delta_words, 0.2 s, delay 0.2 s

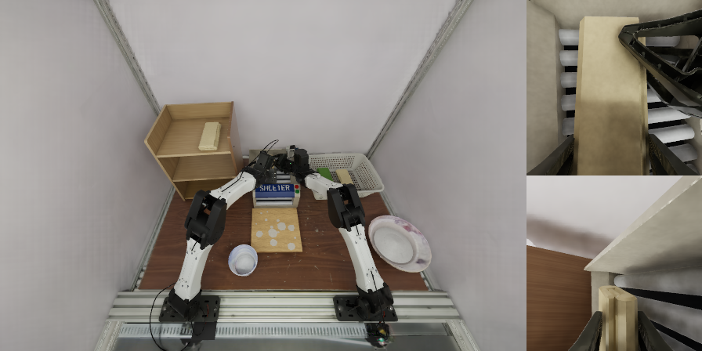R 41 680 677, -74 24 63, 39 91 11, 29. L 8 695 581, 17 73 66, 99 -13 -11, 70. Camera 795, -1 77 64, 100 1 0

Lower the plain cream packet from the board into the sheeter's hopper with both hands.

R right 2 up 2 tipaway 1 open 15 L right 2 down 1 near 2 cw 1 close 7
